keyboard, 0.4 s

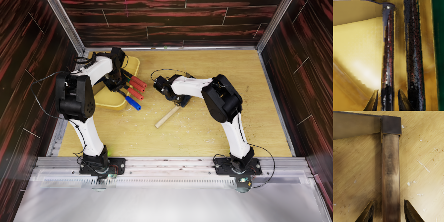R 86 800 518, 42 81 41, 71 0 -71, 39. L -270 755 552, -16 97 15, 75 2 66, 27. Camera 829, -2 88 48, 100 2 0

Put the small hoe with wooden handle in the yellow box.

R> d16 r57 s7 q3 L> d7 r69 e2 x1
